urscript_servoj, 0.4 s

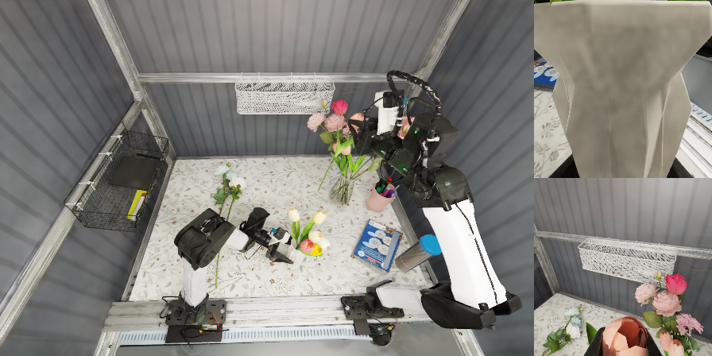R joints 16 75 106 -36 -5 2, 347 -181 540, 92 38 -8, 38 -92 -4, 25. L joints -39 111 39 40 76 30, 167 -38 93, -46 -88 -12, -89 46 2, 61. Camera -122 65 891, 63 -2 -78, -3 -100 0
servoj([0.2844, 1.3031, 1.8566, -0.6234, -0.0919, 0.0318]) # right
rq_move(187) # right
servoj([-0.6732, 1.9422, 0.6863, 0.7000, 1.3339, 0.5251]) # left
rq_move(88) # left

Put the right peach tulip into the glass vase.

servoj([0.2832, 1.2990, 1.8547, -0.6022, -0.1026, 0.0423]) # right
rq_move(255) # right
rq_move(133) # left
